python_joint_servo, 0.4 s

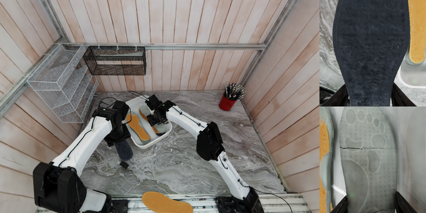R joints 43 147 136 -55 7 11, 452 79 57, 38 20 -90, 50 -87 2, 65. L joints -15 86 74 -73 -8 -43, 272 256 147, 12 11 -99, 49 -87 -4, 62. Camera -51 61 801, 63 -1 -77, -2 -100 0
right.servo_j([0.742, 2.563, 2.377, -0.955, 0.116, 0.187])
right.gripper.move(0.065)
left.servo_j([-0.263, 1.505, 1.294, -1.267, -0.137, -0.758])
left.gripper.move(0.062)

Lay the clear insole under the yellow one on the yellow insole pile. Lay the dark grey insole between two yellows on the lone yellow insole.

right.servo_j([0.744, 2.560, 2.363, -0.868, 0.118, 0.187])
right.gripper.move(0.025)
left.servo_j([-0.230, 1.480, 1.316, -1.251, -0.142, -0.705])
left.gripper.move(0.022)
